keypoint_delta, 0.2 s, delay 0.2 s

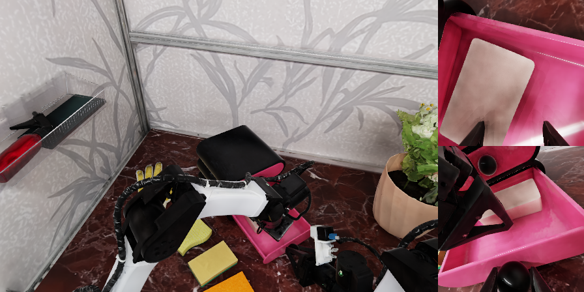R 203 726 394, -49 34 80, 85 36 38, 31. L 147 709 471, 16 90 41, 73 17 -66, 54. Camera 760, 0 66 75, 100 0 0

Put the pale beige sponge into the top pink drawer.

R500500500526511512473489489 L496454507535497437529512497
